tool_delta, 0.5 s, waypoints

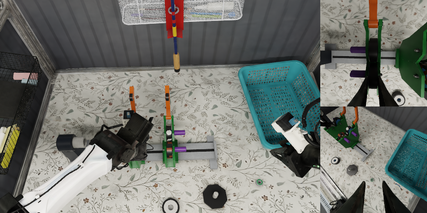R 276 676 272, -43 75 50, 76 0 66, 36. L -144 780 327, -5 91 41, 100 5 1, 18. Camera 924, -6 85 53, 100 7 0

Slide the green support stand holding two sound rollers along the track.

R500500500500500500501 L500513499496500498497
